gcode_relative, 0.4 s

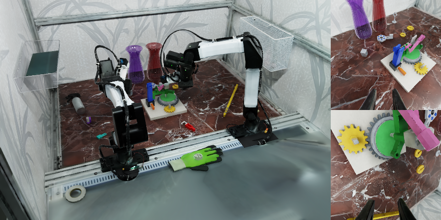R 254 -55 155, 48 -11 -87, 85 -18 49, 32. L 251 220 217, 70 -53 -48, -61 -80 1, 23. Camera -805 397 861, 76 -26 -60, -32 -95 0

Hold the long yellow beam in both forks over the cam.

T1 G91 G1 X-8.5 Y-13.9 Z-7.2 A2.7 B-1.1 C-8.1 S33.7
